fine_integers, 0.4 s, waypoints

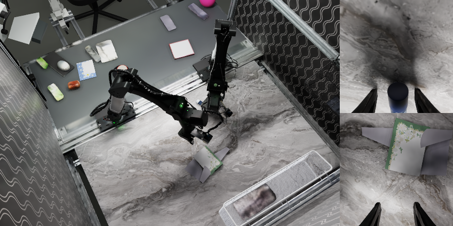R 323 -36 96, 33 18 -93, 40 -91 -3, 46. L 197 146 15, -1 1 -100, 35 -94 -2, 53. Camera 729 -393 1390, -40 22 -89, 49 87 0
32293,-3591,9644,-29168,-6043,-5531,4623,19722,14550,1531,-30779,-5503,151,5320

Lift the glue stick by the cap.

26297,-5022,10264,-28213,-8694,-5354,4606,19830,14335,1378,-30874,-5593,117,3316
